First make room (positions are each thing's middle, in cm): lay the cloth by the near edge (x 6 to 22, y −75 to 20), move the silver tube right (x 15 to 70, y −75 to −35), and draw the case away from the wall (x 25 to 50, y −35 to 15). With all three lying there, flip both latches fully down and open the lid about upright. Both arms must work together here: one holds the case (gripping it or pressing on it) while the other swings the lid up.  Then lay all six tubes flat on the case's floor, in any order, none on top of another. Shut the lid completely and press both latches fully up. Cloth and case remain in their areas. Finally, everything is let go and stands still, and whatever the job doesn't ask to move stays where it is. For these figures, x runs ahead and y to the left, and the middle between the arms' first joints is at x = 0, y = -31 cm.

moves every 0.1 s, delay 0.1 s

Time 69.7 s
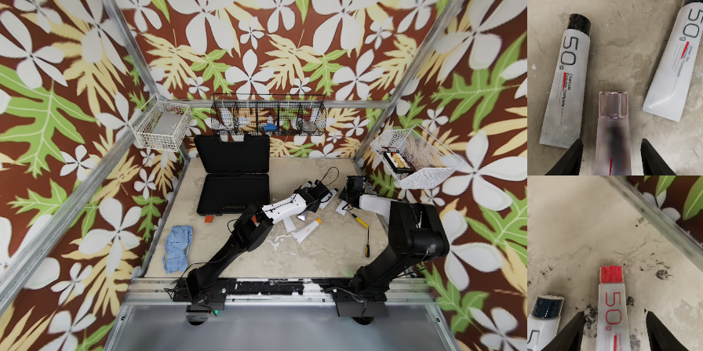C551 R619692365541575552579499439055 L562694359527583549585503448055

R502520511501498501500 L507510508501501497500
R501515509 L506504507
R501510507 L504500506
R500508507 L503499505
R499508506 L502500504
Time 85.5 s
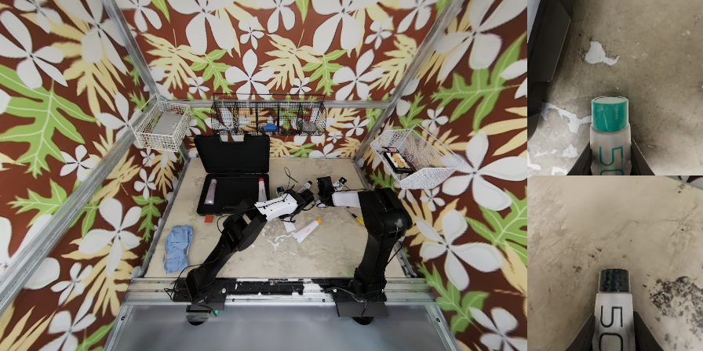C551 R599699374550567554568508427030 L526700348484591537594503534031

R502440489495500499500 L494439495497501503500
R496420496500499499500 L498422502500502499500
R491412501502498500500 L498414507502503496500
R463433501501491500500 L476426519503506495500
R438455501500485500500 L454440531504509494500
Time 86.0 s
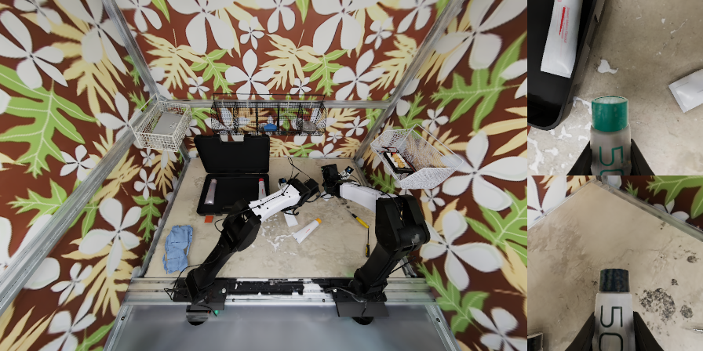C551 R598676375550567555568508428030 L526681350483591537595504532031

R416479498498479499500 L430461537503511496500
R411489499498478499500 L424475541503513496500
R413494502499479499500 L429485540503516496500
R415499505498479499500 L436489538503518496500
R414502504498478498500 L439490537504519496500
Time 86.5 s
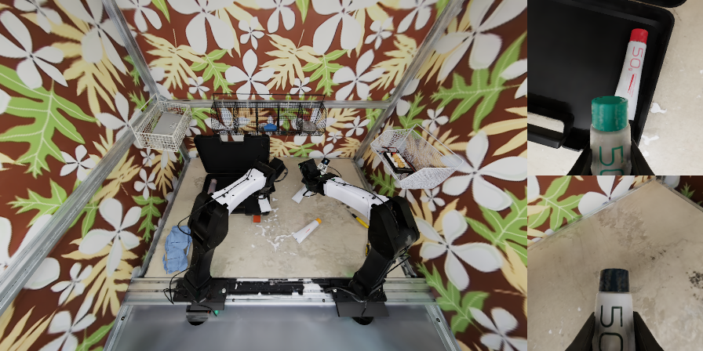C551 R565668377533566567586509449030 L494672362485592535597505525031

R413501504498477499500 L438489538505519495500
R411501503498477499500 L437489538505519495500
R411501503498476499500 L437489538506519495500
R411503503497476498500 L441489538507519496500
R412506502497476498500 L446490537507518496500
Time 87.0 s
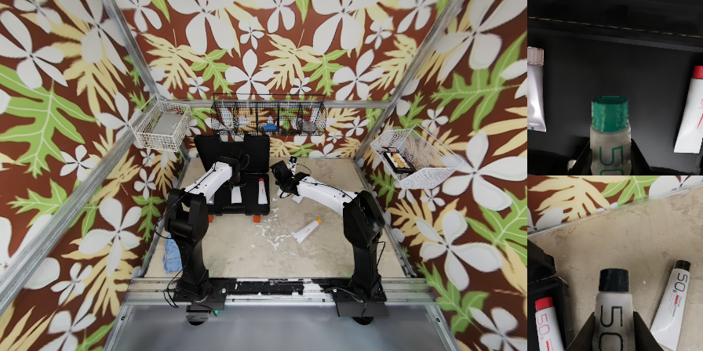C551 R529670381513567573597508475030 L462674375492594534599504513031

R415507501497477498500 L458499535507515497500
R419507500497477498500 L467507537508513497500
R430510501498481498500 L480520532508510497500
R439514502498485499500 L489526528508508497500
R454523503499490499500 L496527522507505497500
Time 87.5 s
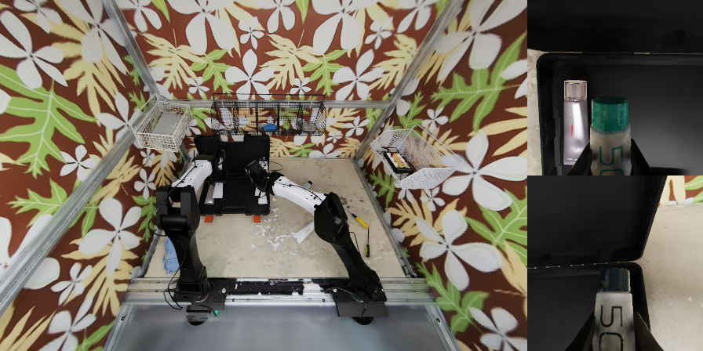C551 R497673385494566574600508501030 L442679383496593536600503503031

R465530504499494500500 L499528518506504497500
R475532502499496500500 L501527515506503497500
R479529501500497501500 L502525513506502497500
R483523499501497502500 L502523512506502497500
R485517499502497503500 L503521512506501497500
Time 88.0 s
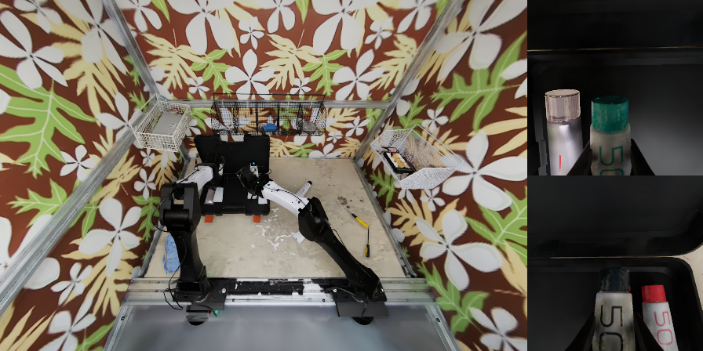C551 R487687388492568573600507505030 L440691385497593536600503500031

R487516499502498504500 L503517511505501497500
R489521498502498503500 L502513509504501498500
R492524496500498501500 L502506509504501498500
R493523495 L502502509504501498500
R493514495 L502501509504501497500
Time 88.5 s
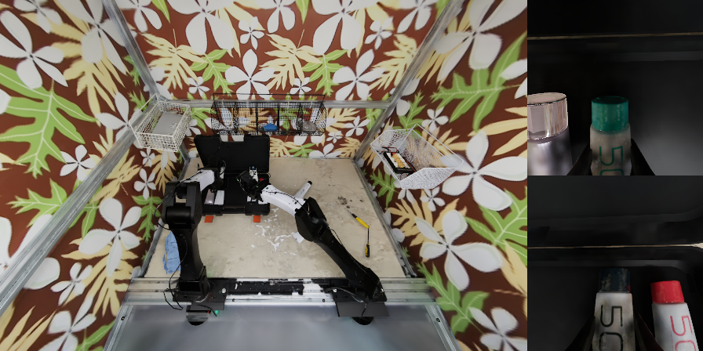C551 R486694388491567574600507506030 L441698385497593536600503500031

R492506496 L502501508504501497500
R491501497 L502501508504501498500
R491499497 L502501508503501498500
R492500496 L502501507503501498500
R492500496 L501500505
